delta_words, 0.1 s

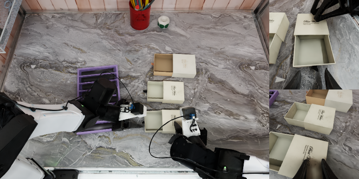R 149 643 152, -17 62 76, 98 0 22, 27. L 7 663 173, 83 56 -6, -6 -2 -100, 43. Camera 693, -1 92 40, 100 1 0

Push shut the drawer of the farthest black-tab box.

R left 2 down 7 near 4 tipnear 2 ccw 2 close 1 L right 5 down 8 away 1 ccw 1 tipleft 1 open 1
